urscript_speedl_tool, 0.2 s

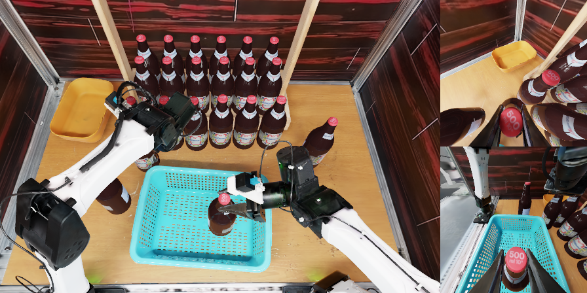R 30 646 211, -94 35 -1, -2 0 100, 36. L -216 648 405, -63 59 50, 59 -5 80, 29. Camera 867, 3 88 48, 100 -3 0

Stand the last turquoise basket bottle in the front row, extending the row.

speedl(in_tool([-0.001, -0.003, 0.001, 0.00, 0.00, 0.00]), a=5) # right
rq_move(160) # right
speedl(in_tool([0.000, 0.000, -0.003, -0.01, 0.00, -0.01]), a=5) # left
rq_move(255) # left
